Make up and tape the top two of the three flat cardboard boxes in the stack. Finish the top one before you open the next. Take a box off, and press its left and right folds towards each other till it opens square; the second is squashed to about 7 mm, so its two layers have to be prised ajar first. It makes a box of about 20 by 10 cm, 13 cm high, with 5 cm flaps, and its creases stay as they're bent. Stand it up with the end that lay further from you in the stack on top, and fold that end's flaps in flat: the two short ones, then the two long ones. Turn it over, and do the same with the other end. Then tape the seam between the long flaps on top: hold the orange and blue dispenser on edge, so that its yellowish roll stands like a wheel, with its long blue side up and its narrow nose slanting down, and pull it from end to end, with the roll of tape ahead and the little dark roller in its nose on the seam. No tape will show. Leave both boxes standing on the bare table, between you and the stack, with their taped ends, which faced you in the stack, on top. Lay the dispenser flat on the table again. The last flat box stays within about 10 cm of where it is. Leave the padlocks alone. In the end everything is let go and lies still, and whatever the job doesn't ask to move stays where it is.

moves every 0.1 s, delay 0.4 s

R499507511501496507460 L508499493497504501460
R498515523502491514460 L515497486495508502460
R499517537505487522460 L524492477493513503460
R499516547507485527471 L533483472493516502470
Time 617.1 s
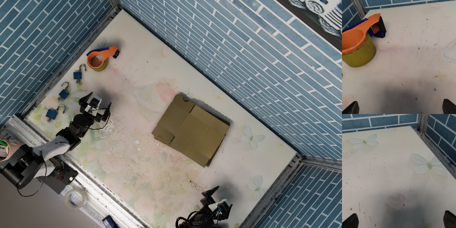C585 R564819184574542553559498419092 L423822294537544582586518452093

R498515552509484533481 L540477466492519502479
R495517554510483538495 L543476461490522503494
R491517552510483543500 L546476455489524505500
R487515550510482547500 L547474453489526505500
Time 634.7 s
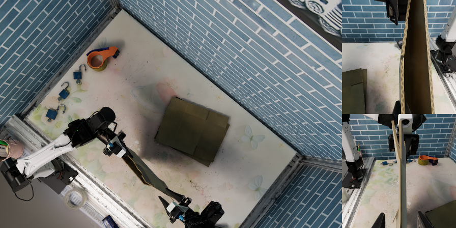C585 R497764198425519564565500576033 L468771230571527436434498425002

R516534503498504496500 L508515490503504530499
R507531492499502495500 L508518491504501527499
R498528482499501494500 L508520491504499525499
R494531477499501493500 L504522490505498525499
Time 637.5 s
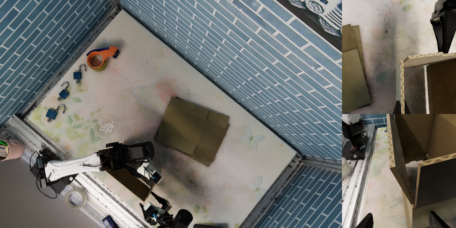C585 R478797186432540561568505573060 L485784218544582464438498422002

R505491509505501496500 L503494503
R505491509505501496500 L503494503
R505491509505501496500 L502494502
R505491509505501496500 L501495502
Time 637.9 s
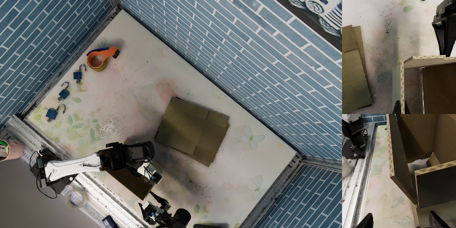C585 R477798186432542560568506573060 L485783218544582464438499422002

R505492508505501496500 L501495501
R504495506503500497500 L500497500
R502498503 L500497500
hold
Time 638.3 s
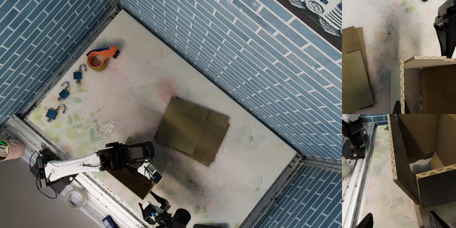C585 R478797187433542561568505573060 L486783218546582465438501422002

R500502500
R500502499
L499502499
L498502499
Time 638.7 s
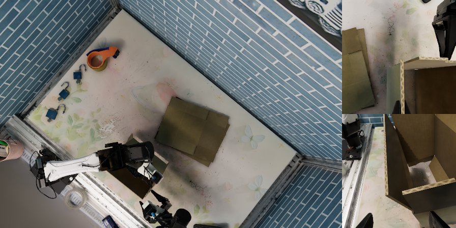C585 R479795188434541563569500572060 L486782219547581465438502421002

L498502499
L499502499
L498502499
L499502499
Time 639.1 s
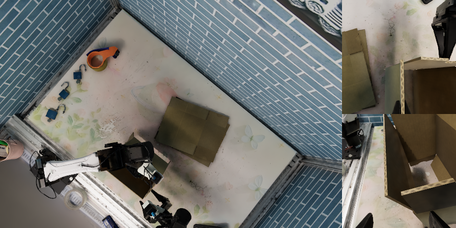C585 R479795188434542563569500573060 L486781219547581465438502421002

L499502500
L499502499
L499502499
L499502499
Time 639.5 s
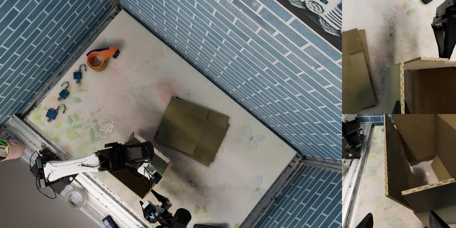C585 R479795188434542563569499573060 L486781219547581465438502421002

L499502500
L499502500
hold
hold
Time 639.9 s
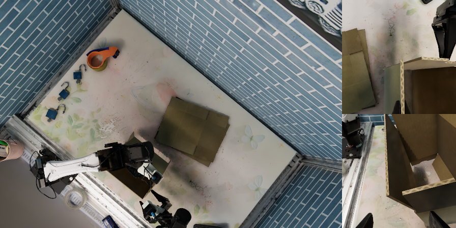C585 R479796188434542562569500573060 L486781219547581465438502421002

R501501495499499502464 L499502499500500501540
R501502490498497504464 L499501500500500501540
R503502489499498503482 L499501500500500500528
R505501490500499501500
R505499493
R505497496502500499500
R503497498
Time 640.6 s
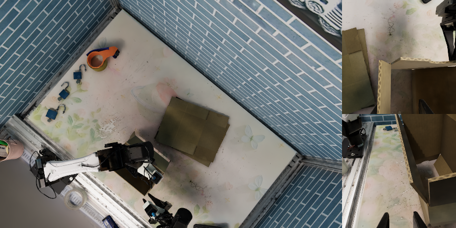C585 R479796187433542561568502573024 L486782218546581465438501421041

R501498499 L499501499500501500500
R500498499 L504505503498502501500
R500498499 L509509506496503503500
L515510514496503503500
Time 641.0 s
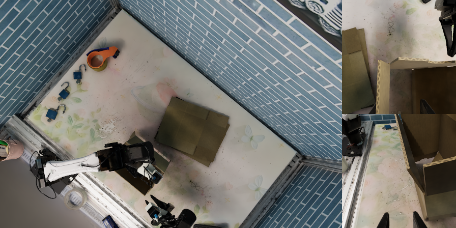C585 R481796186434542562569501573024 L486782218546581465438501421043

L521514522496502504500
L522515525496502503500
L522513524496502502500
L511485519493502495500
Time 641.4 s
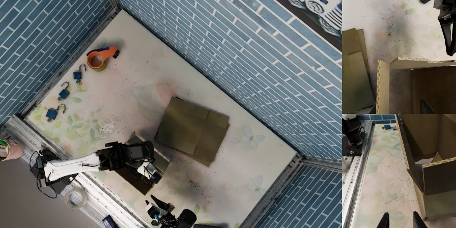C585 R482796186434542562568500573024 L487781219546581464437501422043

L501459515491501488500
L494453515490501485500
R501501500499500499500 L493454517490501483500
R507502504497500496500 L482466515493502485500
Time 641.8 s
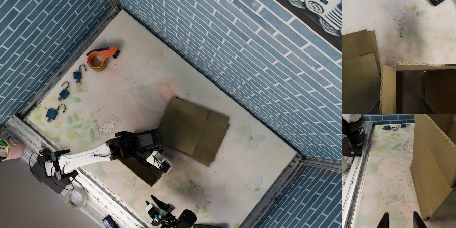C585 R482796186434542562568500573024 L495782228547580463438500422043

R513501509494501493500 L473481513496503487500
R522497516492500491500 L460496511498503491500
R527495520491500490500 L456501512499504491500
R531494523489500489500 L450503512498504493481
